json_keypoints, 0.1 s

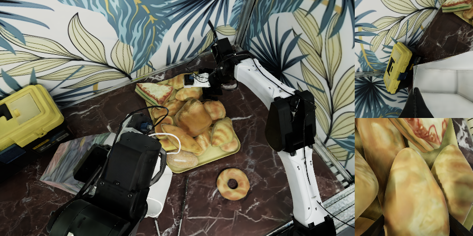R 568 -279 42, 32 41 -85, 93 -31 20, 71. L 367 81 334, 81 14 -57, -43 -52 -74, 2. Camera 159 1 774, 41 -19 -89, -43 -90 -1
{"right": {"points": [529.5, -328.0, 144.1, 526.0, -264.7, 32.5, 610.4, -293.1, 50.8]}, "left": {"points": [269.7, 63.7, 402.0, 362.1, 75.2, 325.5, 371.5, 86.6, 341.8]}}

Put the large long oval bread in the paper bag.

{"right": {"points": [529.6, -328.0, 143.9, 527.3, -265.1, 32.6, 609.5, -292.7, 50.5]}, "left": {"points": [269.8, 63.7, 402.1, 362.7, 75.6, 326.5, 371.2, 86.1, 341.3]}}
